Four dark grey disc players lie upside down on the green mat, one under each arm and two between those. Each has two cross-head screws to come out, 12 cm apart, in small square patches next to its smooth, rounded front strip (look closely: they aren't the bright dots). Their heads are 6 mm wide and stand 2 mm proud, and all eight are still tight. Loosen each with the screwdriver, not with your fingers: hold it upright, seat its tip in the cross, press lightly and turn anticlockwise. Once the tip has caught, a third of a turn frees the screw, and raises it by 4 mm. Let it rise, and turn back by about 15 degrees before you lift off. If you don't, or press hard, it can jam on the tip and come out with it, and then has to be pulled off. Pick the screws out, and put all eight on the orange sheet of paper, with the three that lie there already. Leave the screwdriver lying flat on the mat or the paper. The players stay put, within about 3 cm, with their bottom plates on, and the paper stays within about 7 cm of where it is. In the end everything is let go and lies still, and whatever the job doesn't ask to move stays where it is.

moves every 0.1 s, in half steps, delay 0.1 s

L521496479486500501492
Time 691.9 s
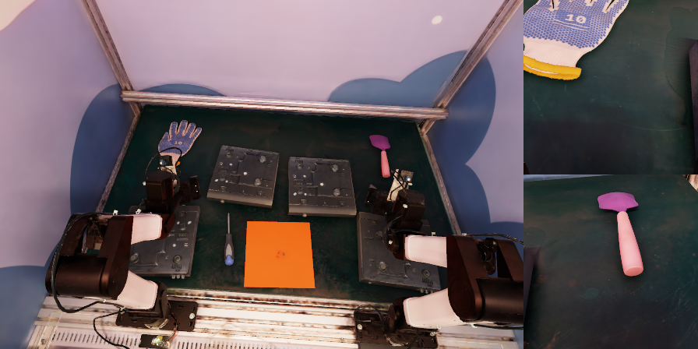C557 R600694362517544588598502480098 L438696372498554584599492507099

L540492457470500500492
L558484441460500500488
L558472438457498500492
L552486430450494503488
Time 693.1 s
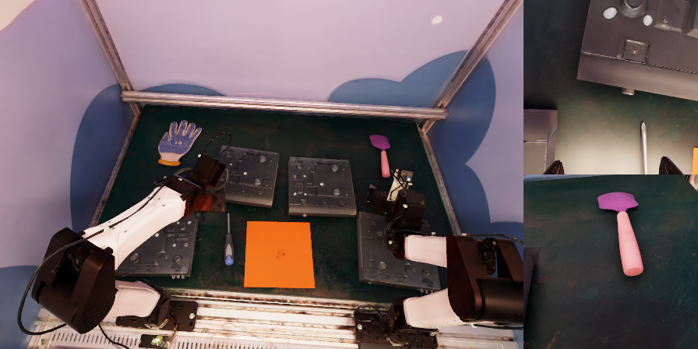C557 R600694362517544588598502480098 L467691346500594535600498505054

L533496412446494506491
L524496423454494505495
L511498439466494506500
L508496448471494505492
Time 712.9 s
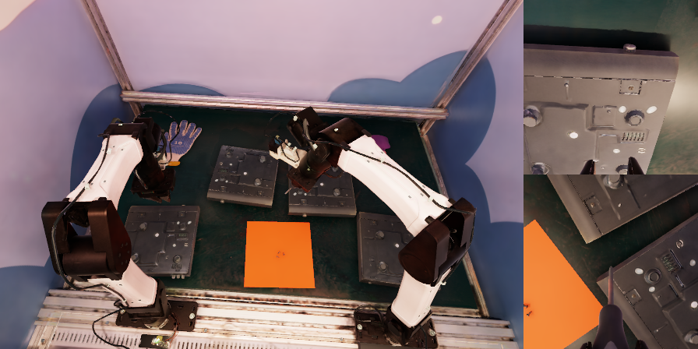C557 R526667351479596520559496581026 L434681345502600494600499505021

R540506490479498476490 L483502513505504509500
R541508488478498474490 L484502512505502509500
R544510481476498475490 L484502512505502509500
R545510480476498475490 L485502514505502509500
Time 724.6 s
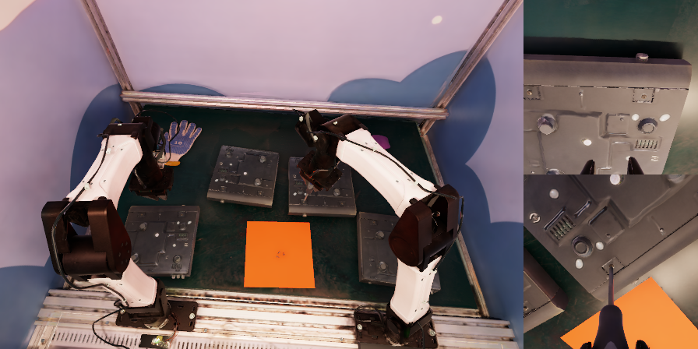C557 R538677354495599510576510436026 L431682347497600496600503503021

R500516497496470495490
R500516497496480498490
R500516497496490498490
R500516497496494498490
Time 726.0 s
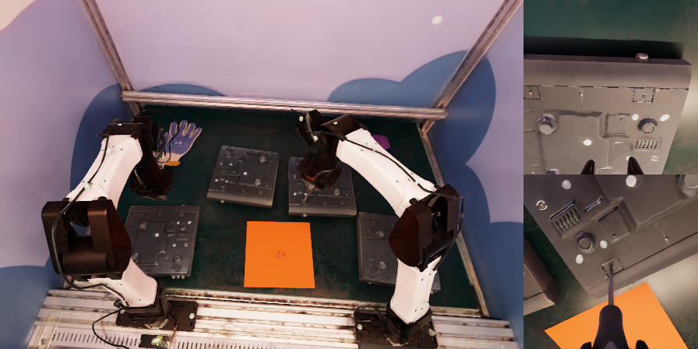C557 R538677354495599510583510446026 L431682347497600496600503503021

R498498501504430495490
R498498501505398491490
R498500501506374488490
R498500501507360487490
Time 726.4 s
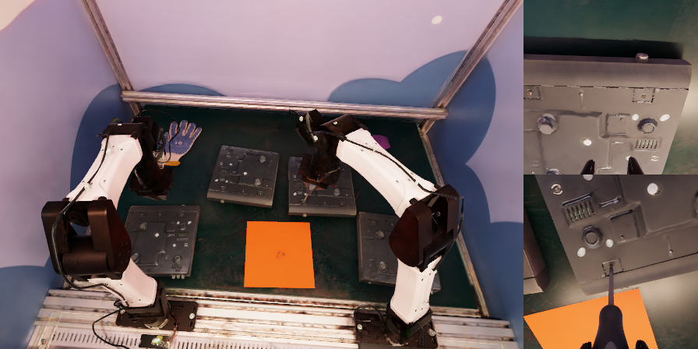C557 R538677354494599510596508473026 L431682347497600496600503503021

R500502503507378490490
R498502504507398490490
R498500504507418492490
R500502503505426494490
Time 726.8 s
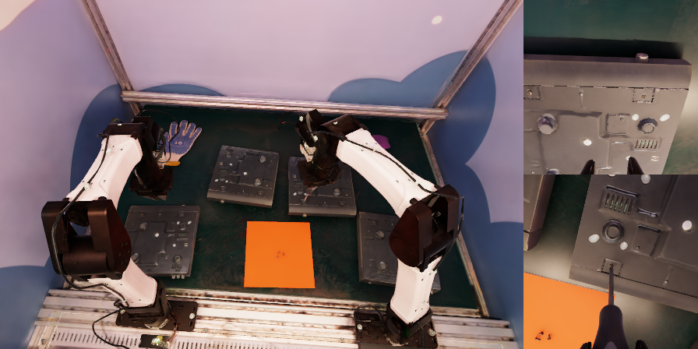C557 R538677354493599510595503532026 L431682347497600496600503503021

R501500502504432492490
R500502500504434492490
R498504501504434492490
R500504503504436492490
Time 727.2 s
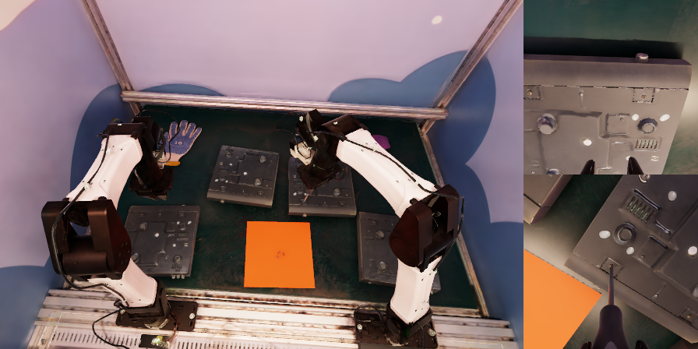C557 R538677354493599509582501557026 L431682347497600496600503503021

R502502503504436492490
R502500503504436492490
R501500502506406488490
R501500502507376487490
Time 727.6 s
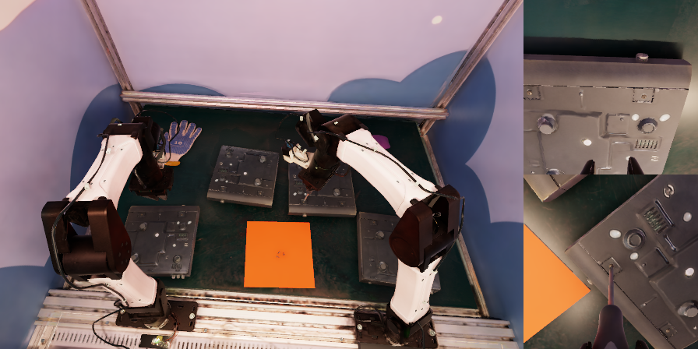C557 R538677354492599509558497581026 L431682347497600496600503503021

R502500503506400488490
R501502504505432491490
R501500504502464493490
R501500504502480496490
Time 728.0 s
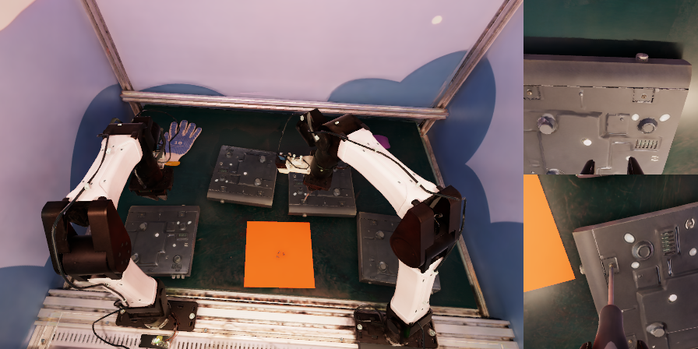C557 R538676354492599509524494597026 L431682347497600496600503503021

R500500500500500500490
R500500500500500500490
hold
hold
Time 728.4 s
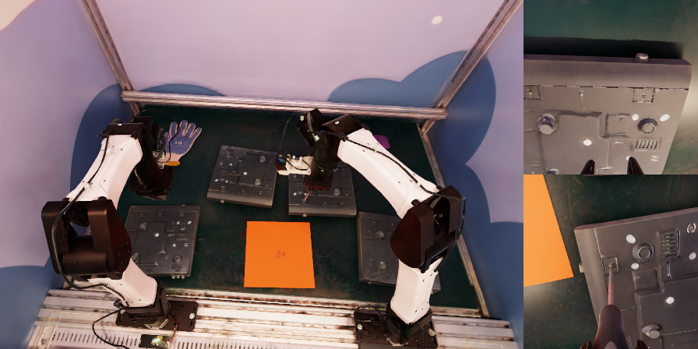C557 R538676354492599508520493598026 L431682347497600496600503503021

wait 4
R504514495496500498490
R505530491491500495490
R505530491491506495490
R505528491489512496490
R505528491489518496490
R505528491490522497490
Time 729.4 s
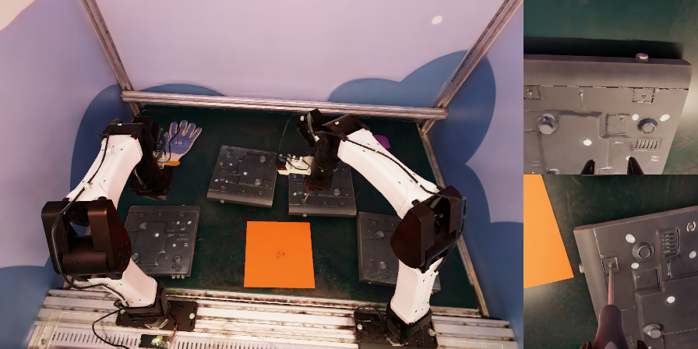C557 R538676354492599509523493597026 L431682347497600496600503503021

R504528492490524497490
R504528492490526497490
R504528492489526496490
R504528492489526496490
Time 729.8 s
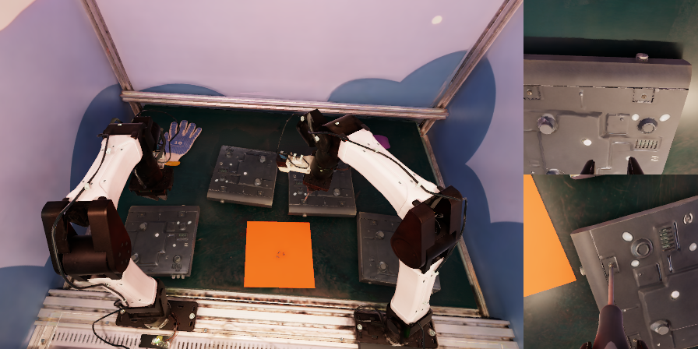C557 R538676354492599509534494594026 L431682347497600496600503503021

R504528492488526497490
R507528492488526497490
R505528491489512496490
R503528490491498495490
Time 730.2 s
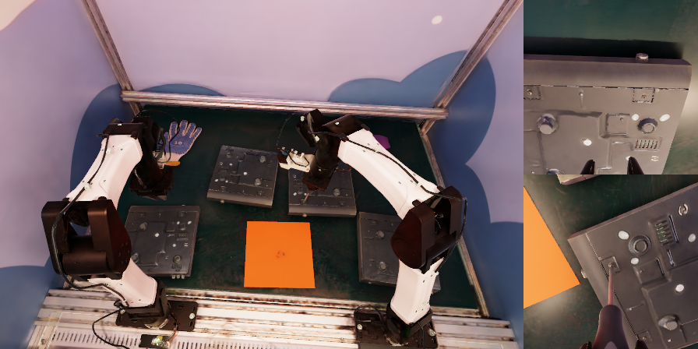C557 R538676354492599509543495590026 L431682347497600496600503503021

R499510496495494496490
R498492501500494500490
R501476502
R503460500
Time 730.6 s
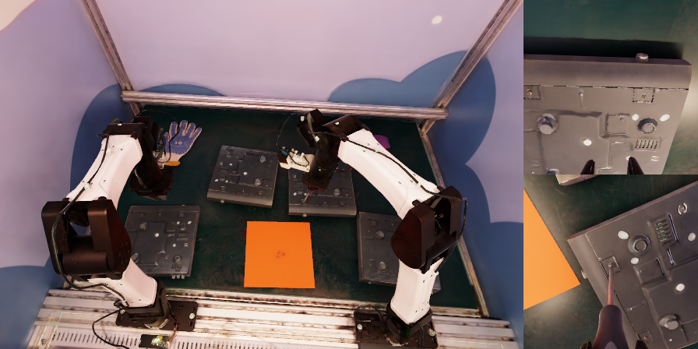C557 R538676354492599509543495590026 L431682347497600496600503503021

R506460501497510500490
R507470500493524500490
R526490495486536498490
R545500496483542498490
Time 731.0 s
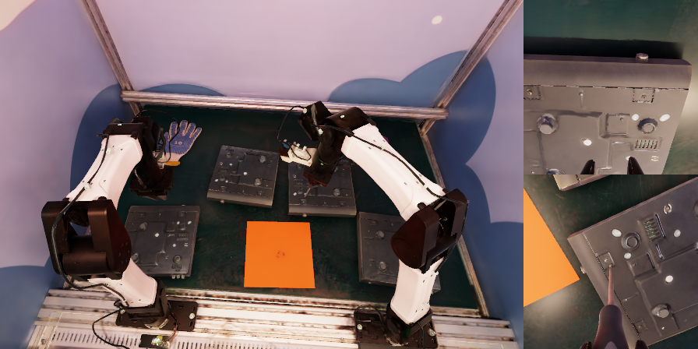C557 R539669354492599511549494587026 L431682347497600496600503503021

R569508498485542497490
R580506499487540500490
R578506496490534500490
R551498491492560503490
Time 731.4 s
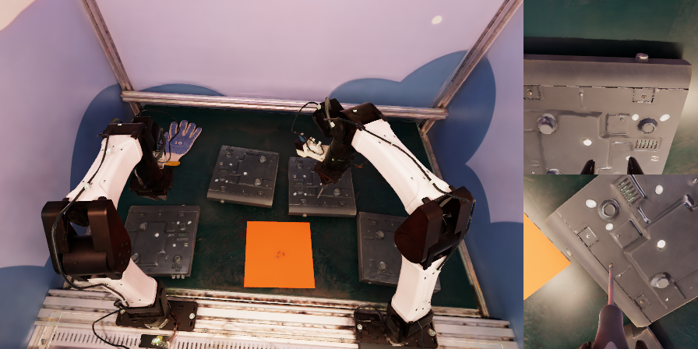C557 R551672356496600505567499575026 L431682347497600496600503503021

R520486490498586507490
R521482491499580506490
R533486490496562505490
R541490491497542502490
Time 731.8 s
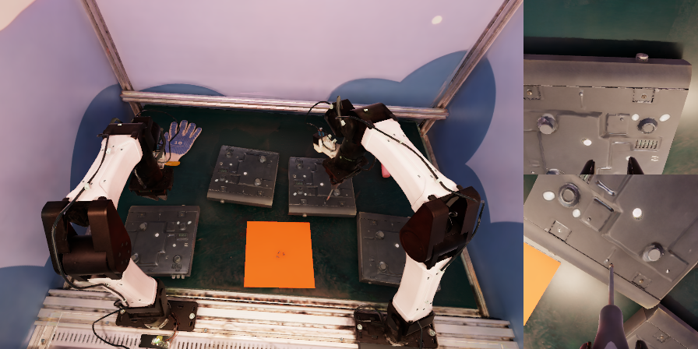C557 R556672355497600505588500548026 L431682347497600496600503503021

R544490491497530502490
R534490492497522502490
R521488491500512503490
R515490491500512503490
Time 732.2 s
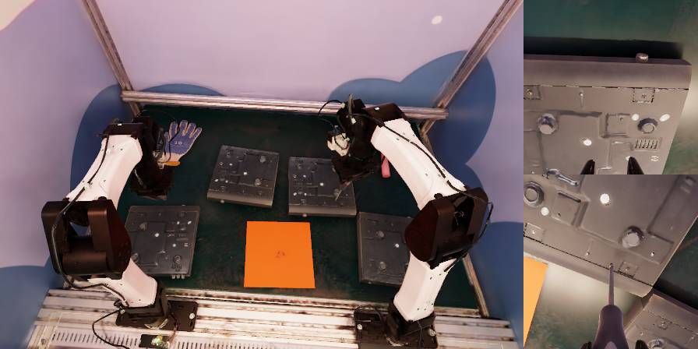C557 R562673356498600504593500536026 L431682347497600496600503503021

R514494492497514502490
R515494496498518501490
R516496498498520501490
R516500498498520501490
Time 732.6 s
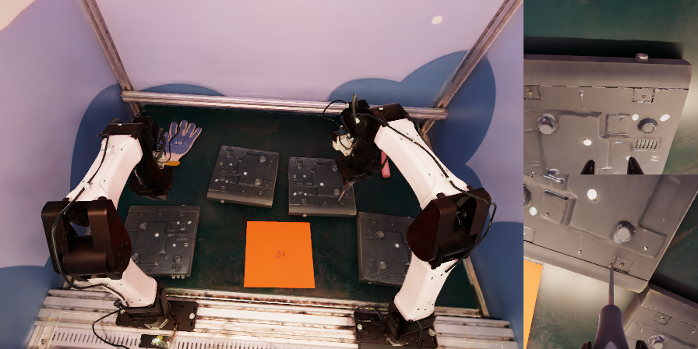C557 R564673355499600503596500529026 L431682347497600496600503503021

R512500496498514501490
R509498495498510501490
R503494498
R502494499
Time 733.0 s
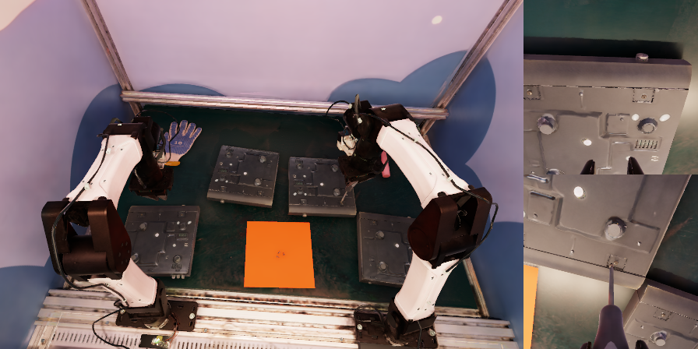C557 R566674355499600502597500524026 L431682347497600496600503503021

R502494499
R502494499
R500494497
R500494497
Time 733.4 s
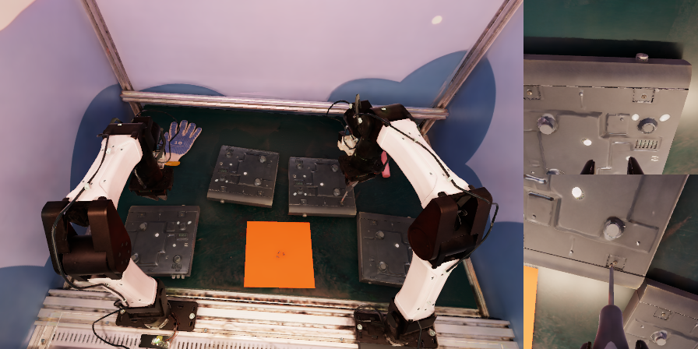C557 R566674355499600502597500523026 L431682347497600496600503503021

R499494498
R499494498
R499494498
R498496497
R499496498
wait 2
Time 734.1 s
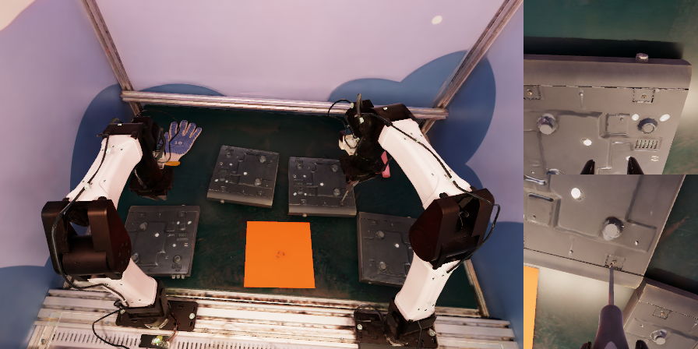C557 R566673355499600503597500523026 L431682347497600496600503503021

hold
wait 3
R497482500 L530492500496492495500
R497464500 L560484496493484490500
R497454500 L574480494491480489500
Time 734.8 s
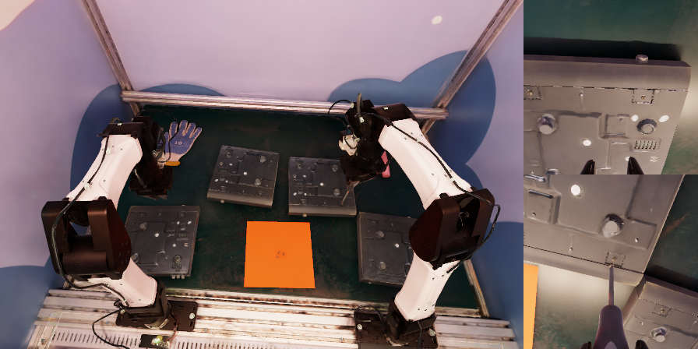C557 R566671355499600503597500523026 L433681348498600497600502506021

R491466495505492509490 L587480486486476485500
R486484485507484515490 L590480479481470485500
R484492482509482518490 L585482480481470485500
R462488474519478521490 L589482477479470486500
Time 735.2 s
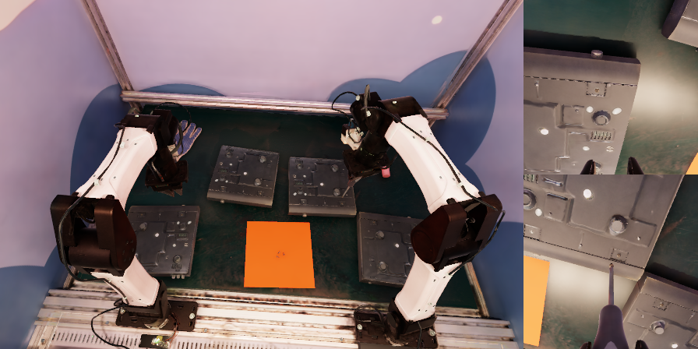C557 R565666353494600505596504526026 L446677348504600493599497515021

R440486471525474523490 L589480475478468484500
R428490469525474523490 L585480475477470487500
R416490469528474524490 L585482475477470487500
R411494473530476525490 L583482474476470488500
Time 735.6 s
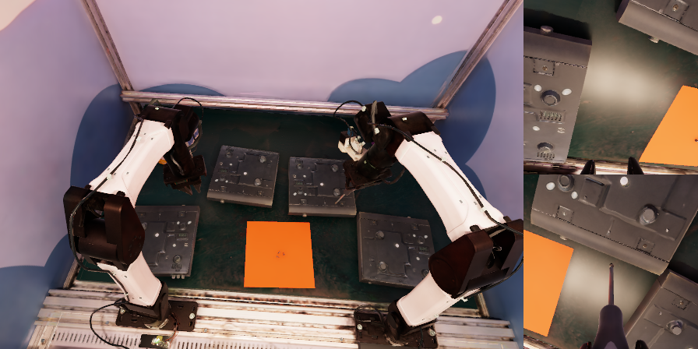C557 R559663344484598514593510536026 L459674348511599488596492527021

R411498470528478524490 L585480473476470488500
R410496471530478525490 L586480474474470490500
R406494474532480526490 L586478474473470488500
R406494474532482526490 L585480473471472489500
